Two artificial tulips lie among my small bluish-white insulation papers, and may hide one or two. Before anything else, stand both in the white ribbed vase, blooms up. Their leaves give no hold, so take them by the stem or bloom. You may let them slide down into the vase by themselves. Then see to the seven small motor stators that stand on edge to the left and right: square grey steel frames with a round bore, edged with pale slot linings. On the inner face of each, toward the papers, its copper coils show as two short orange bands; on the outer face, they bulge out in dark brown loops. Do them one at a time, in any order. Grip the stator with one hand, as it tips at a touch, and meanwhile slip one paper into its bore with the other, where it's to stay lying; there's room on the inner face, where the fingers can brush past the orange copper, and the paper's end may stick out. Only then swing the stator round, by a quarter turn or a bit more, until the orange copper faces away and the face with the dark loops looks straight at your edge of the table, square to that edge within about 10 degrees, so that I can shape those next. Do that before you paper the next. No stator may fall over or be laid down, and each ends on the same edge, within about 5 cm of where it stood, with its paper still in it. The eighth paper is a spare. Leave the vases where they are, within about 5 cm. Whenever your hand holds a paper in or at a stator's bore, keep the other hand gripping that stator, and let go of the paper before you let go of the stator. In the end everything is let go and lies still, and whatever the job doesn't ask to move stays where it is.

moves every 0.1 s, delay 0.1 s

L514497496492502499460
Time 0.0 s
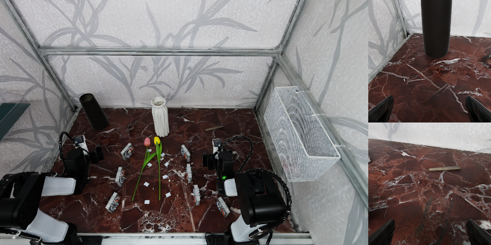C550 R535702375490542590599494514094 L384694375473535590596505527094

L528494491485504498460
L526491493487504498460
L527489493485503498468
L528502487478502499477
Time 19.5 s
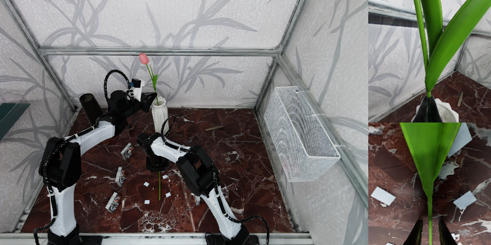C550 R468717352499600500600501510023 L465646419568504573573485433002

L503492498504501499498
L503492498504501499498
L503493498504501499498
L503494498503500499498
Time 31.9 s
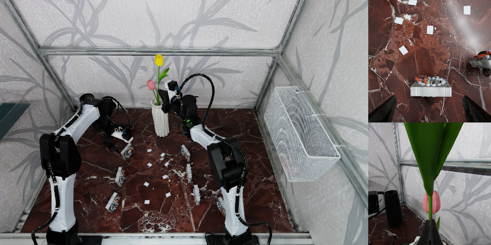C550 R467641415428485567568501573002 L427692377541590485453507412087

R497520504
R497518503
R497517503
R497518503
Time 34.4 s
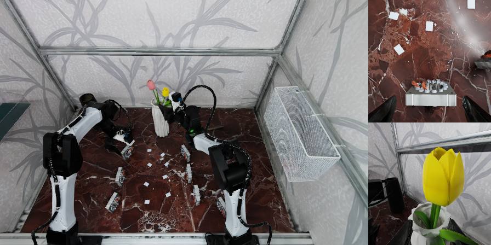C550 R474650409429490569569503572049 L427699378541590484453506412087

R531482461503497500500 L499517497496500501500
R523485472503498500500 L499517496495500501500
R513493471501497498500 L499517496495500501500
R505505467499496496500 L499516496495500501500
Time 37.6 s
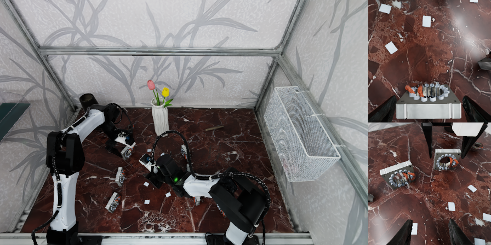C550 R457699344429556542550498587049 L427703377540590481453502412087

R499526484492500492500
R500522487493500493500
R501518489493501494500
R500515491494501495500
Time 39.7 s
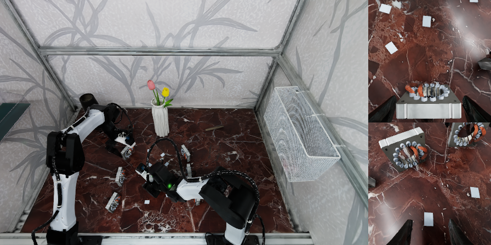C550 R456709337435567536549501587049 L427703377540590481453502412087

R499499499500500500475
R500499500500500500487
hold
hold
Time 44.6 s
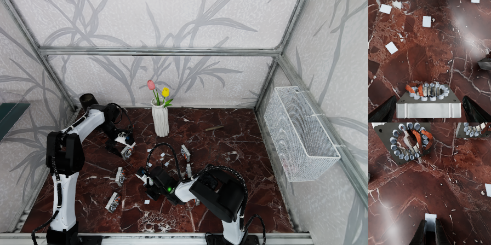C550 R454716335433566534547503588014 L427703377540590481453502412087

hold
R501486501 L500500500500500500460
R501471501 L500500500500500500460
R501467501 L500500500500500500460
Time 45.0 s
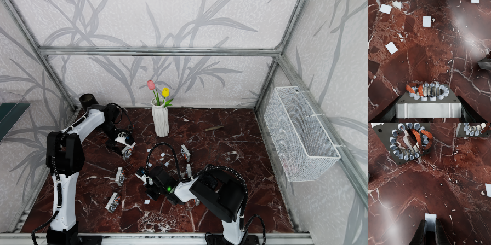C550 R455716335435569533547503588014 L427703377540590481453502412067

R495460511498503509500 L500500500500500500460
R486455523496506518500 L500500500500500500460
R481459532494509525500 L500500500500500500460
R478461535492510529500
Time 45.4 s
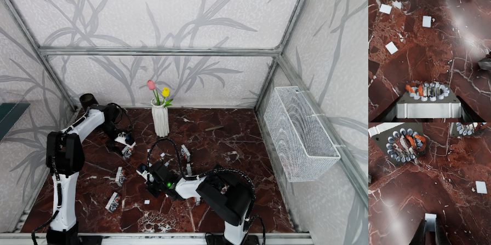C550 R456711339435569533553509585014 L427703377540590481453502412067

R474464534492509532500
R472466534492509533500
R471462535493509534500 L500495500
R470456536494509535500 L500489499
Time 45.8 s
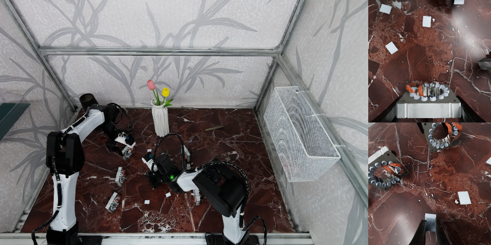C550 R453711348427560534560530574014 L427703377540590481453502412067

R471453537495509536500 L500484499
R472452538495510536500 L501479499
R471456538496509535500 L501482499
R470458536497508533500 L501487498
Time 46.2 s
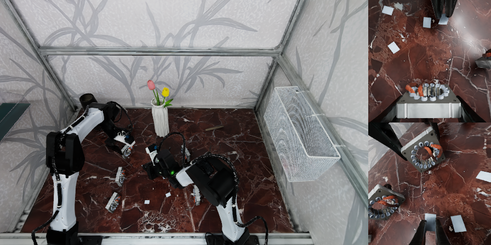C550 R448709358420546539559552561014 L427700378539590481453502412067

R472459530500506529500 L501492497
R474461523502503523500 L501493498
R476463517505501518500 L502493499
R477465515506500515500 L502493500
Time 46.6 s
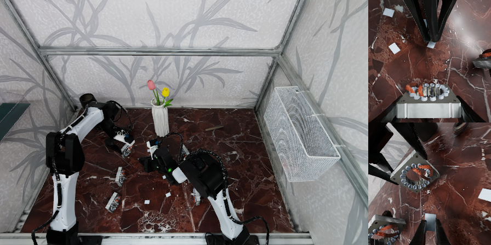C550 R442708366417536542555564554014 L427700377539590480453501412067

R480470511507500513500 L502493500
R483473510507500511500 L501494500
R485473509507500510500 L501496500
R484472508507499510500 L501496500
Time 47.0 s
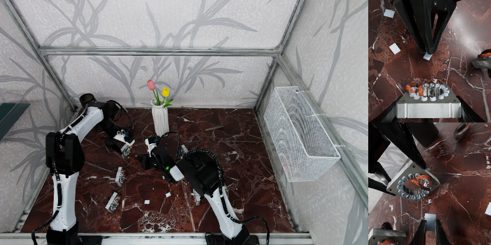C550 R440709368416534543554565553014 L427699377539590480453501412067

R483471508507499510500 L502496500
R483473507507499510500 L502496501
R486474504507499509500 L501497501
R489474503507499508500 L501498501
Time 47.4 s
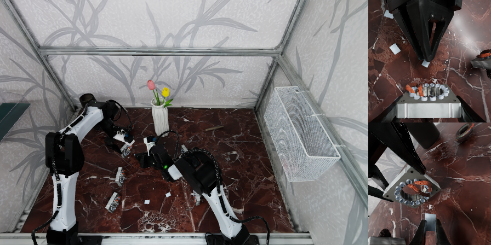C550 R437709370416533543553566553014 L427698377539590480453501412067

R491472503507499509500
R491472503507500509500
R491472503507500509500
R491471504507500509500
R492473503507499508500
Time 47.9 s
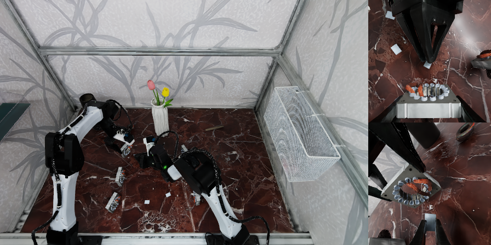C550 R436708370416532543552566554014 L427698377539590481453502412067

R494476504506499507500
R496481503505500505500
R497487501503500504500
R499491500
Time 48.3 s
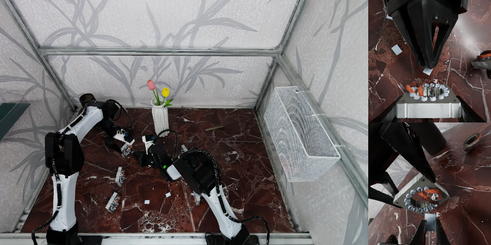C550 R435704371414526544549566557014 L427698377540590481453502412067

R499494500
R500497500
R500498500
hold
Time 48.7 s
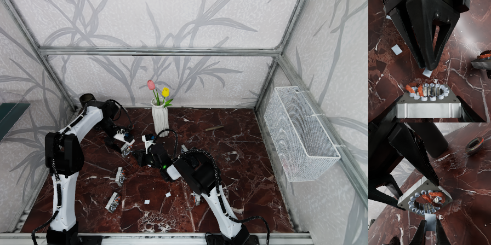C550 R434703371414523545548566558014 L427698377540590481453502412067

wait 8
R497500502
R494501504
R491502505
R490507505
R494514502498500497500
R498521500497500496500
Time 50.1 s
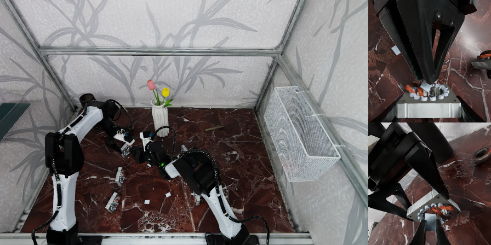C550 R431697373412519545545566560014 L427698377540590481453502412067

R501525499496501495500
R502526499496501495500
R502526499496501495500
R502526499496501495500
R498526501496501495500
R495524502497501495500
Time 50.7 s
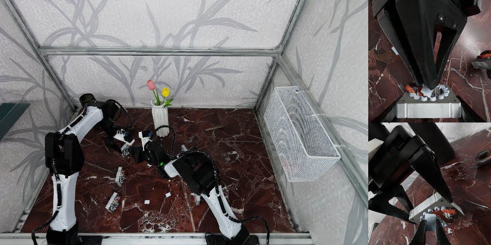C550 R430699373413521545546566559014 L427698377540590481453502412067

R493514504498500497500
R494501504
R494494505
R494496505
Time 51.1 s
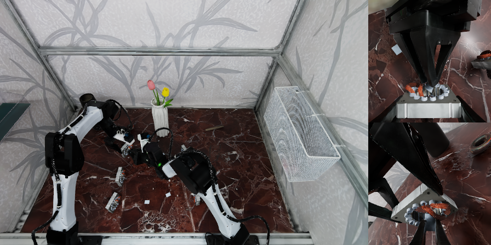C550 R429703374414525544548566557014 L427698377540590481453502412067

R492499505
R493501504
R495501502
R498501501
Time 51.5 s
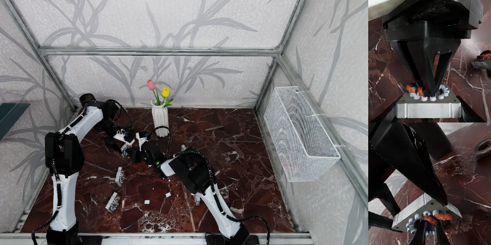C550 R427703375414525544548566558014 L427698377540590481453502412067

hold
R500499502
R500499502
R500498502
R500498502
R500498501
R500498501
R500498501
R500497501
R500497501
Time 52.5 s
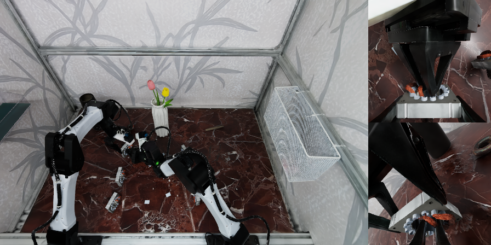C550 R426704375414525544549566557014 L427698377540590481453502412067

R500497501
R500497501
R500498500
hold
hold
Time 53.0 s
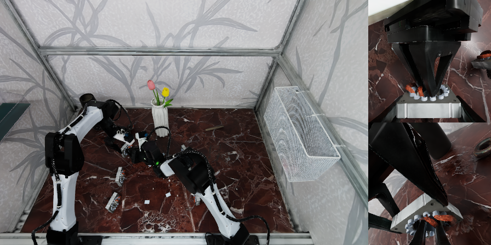C550 R426703375414524544548566558014 L427698377540590481453502412067

hold
hold
R500500500500500500514
R500500500500500500506
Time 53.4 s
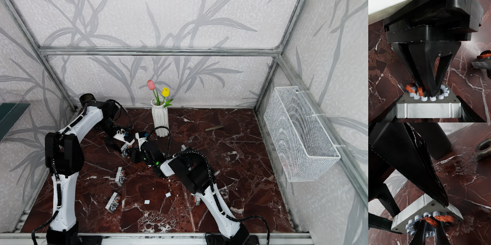C550 R426703375414524544548566558019 L427698377540590481453502412067

hold
hold
R507499497
R512499494
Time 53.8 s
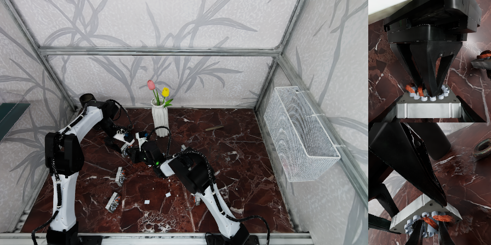C550 R426703375414524545548566558020 L427698377540590481453502412067

R513500492
R514496491
R513486493
R512480495502500502500
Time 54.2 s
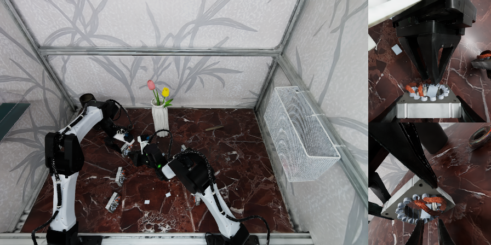C550 R430708372414527544550566556020 L427698377540590481453502412067

R511476496503500503500
R510474496503500503500
R510477495503499503500
R510479495502499502500
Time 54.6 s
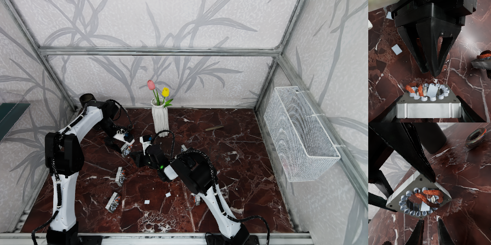C550 R432706371414526544549566557020 L427698377540590481453502412067

R508481496502500502500
R506482497
R504483498502500502500
R503484499
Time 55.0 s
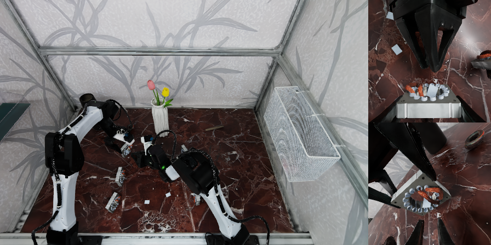C550 R433705370414526544549566557020 L427698377540590481453502412067

R503484498
R503485499
R502490500
R501497500
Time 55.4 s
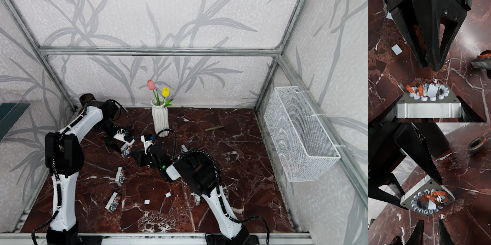C550 R434700370414523545548566558020 L427698377540590481453502412067

R501504499
R501505499
R500504499
R500503500
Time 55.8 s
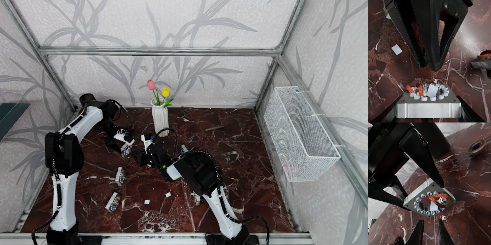C550 R434700370414523545548566558020 L427698377540590481453502412067

R500503500
R500503500
R500503500
R500503500
R500503500
R510501489502497497504
R521500478504493495500
R522497477504493495500
R516489475509489495500 L500501500499492500490
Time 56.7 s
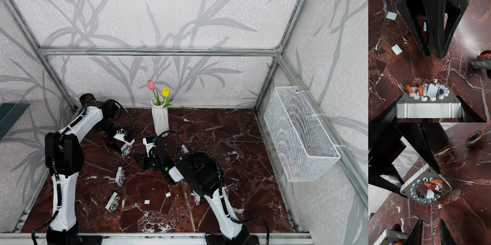C550 R440704365413529541549563560023 L427698377540590481453502412067

R510488472512486493500 L500501500499484499490
R511496464513483490500 L500501499499477499490
R512503461513481487500 L501494501501473500490
R512507459513481486500 L501486507505471500490
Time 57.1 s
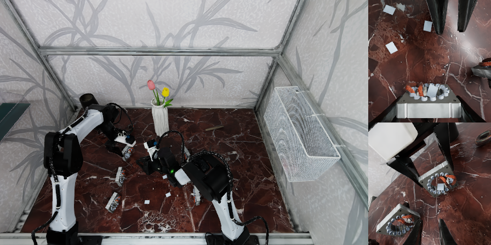C550 R444701356411531532545552573023 L427702374541589482466496406067

R512509458513480485500 L500484511506470499490
R514510458513480485500 L500487512505470499490
R513511456512480485500 L499491512504469499490
R513512454512479485500 L499493512504469499490
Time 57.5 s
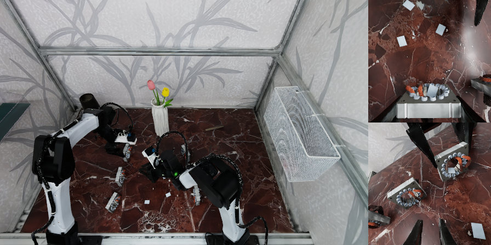C550 R448702347411538523538538584023 L428700374543590493488498401067

R514514454511479484500 L499492512505469499490
R515515454511479484500 L499490513506469500490
R516516454511480483500 L498489516507469500490
R517517454511480483500 L497490517507469501490
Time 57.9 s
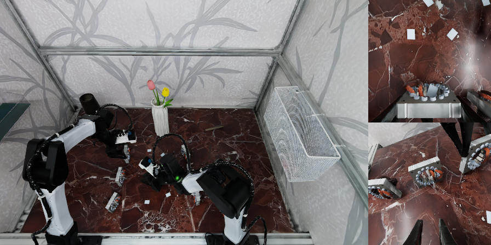C550 R452704334414549511523519595023 L428700372544590504520495402067

R518518454510480482500 L497491518507469502490
R519518458509482483500 L498491518507470502490
R519518463508485484500 L498491518508473502490
R519518468507488485500 L497490519509476502490
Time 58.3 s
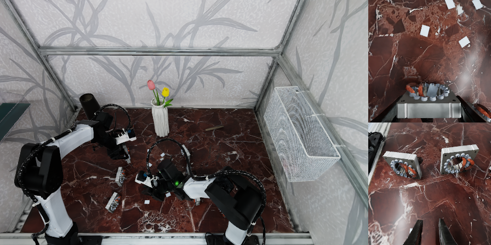C550 R455705323418558502508507599023 L428701372541591512542493409067

R516516478504492488500 L496489519510483503490
R512514487501496491500 L496489520510480503490
R509512493499498493500 L496488519510477503490
R507510494498499494500 L496489519510472503490
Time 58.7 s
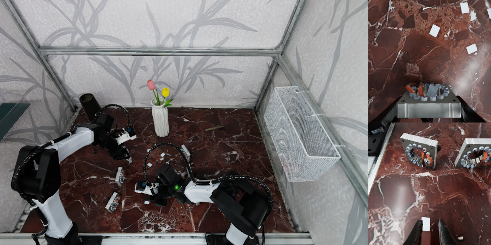C550 R458707318423564499499500600023 L428701372536591518558493419067

R506509494498500495500 L496488520510470503490
R505508495498500496500 L495487522511469503490
R504506495498500497500 L495486523511468503490
R503505496498500498500 L494486523512467503490
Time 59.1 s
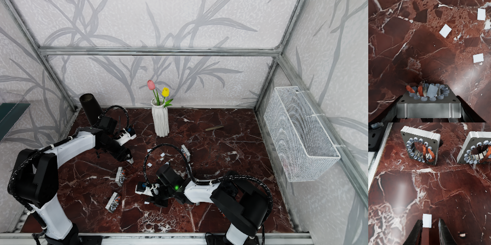C550 R459708317425566499499501600023 L429702371528593524576494436067

R502504497 L493485524512466503490
R501502498 L493485524512466502490
L492484524512466502490
L492484523513466503490
